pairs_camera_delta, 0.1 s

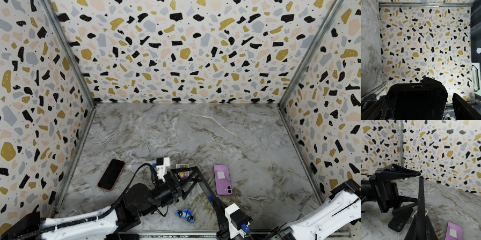R 107 243 584, -47 -67 57, 88 -40 25, 9. L 42 185 659, 87 -43 24, -9 -61 -79, 81. Camera 889, 1 -65 -76

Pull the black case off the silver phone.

R: grip=-9 | L: position x=-1 y=+9 z=+11 rotation rx=-0.4 ry=-1.4 rz=+0.6 grip=+1
